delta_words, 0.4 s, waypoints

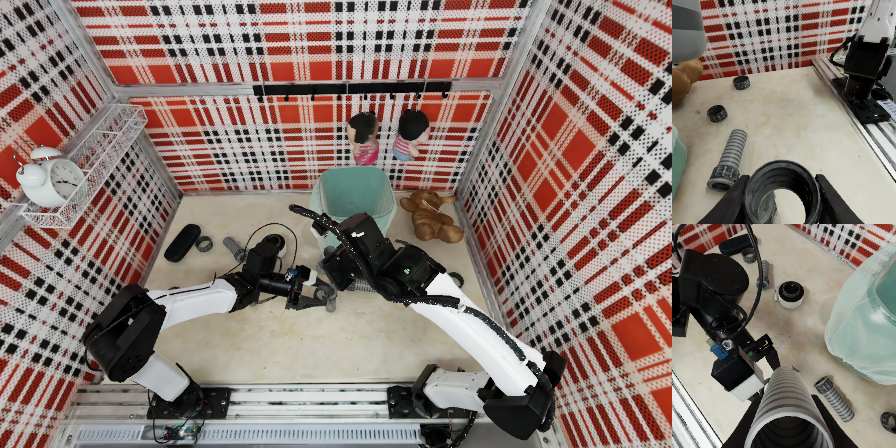R -24 581 364, -52 68 51, 69 -1 72, 35. L -46 735 357, 95 30 -10, -13 8 -99, 44. Camera 890, -1 78 63, 100 2 0

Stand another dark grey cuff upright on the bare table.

R right 35 up 44 away 94 tipaway 1 cw 5 tipleft 2 close 35 L right 78 down 52 near 55 tipnear 3 ccw 19 tipleft 2 close 44
